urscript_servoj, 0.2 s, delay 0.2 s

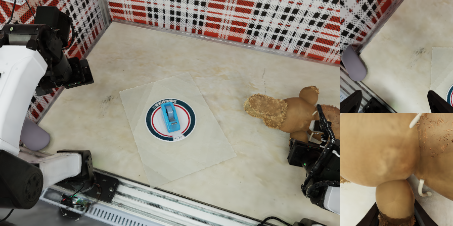R joints -4 72 8 31 -9 -5, 302 -304 42, 83 8 -55, 9 -100 -1, 42. L joints 16 60 65 -74 -11 -21, 195 394 207, 28 30 -91, 63 -77 -6, 92. Camera -125 -3 708, 52 16 -84, 29 -96 0
servoj([-0.0770, 1.2584, 0.1328, 0.5415, -0.1551, -0.0913]) # right
rq_move(140) # right
servoj([0.2807, 1.0418, 1.1348, -1.2960, -0.1997, -0.3582]) # left
rq_move(2) # left

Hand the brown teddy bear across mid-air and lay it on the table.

servoj([-0.0868, 1.3413, 0.0812, 0.6973, -0.1877, -0.1132]) # right
rq_move(255) # right
servoj([0.5154, 1.0545, 1.0640, -1.2053, -0.1845, -0.3877]) # left
rq_move(0) # left
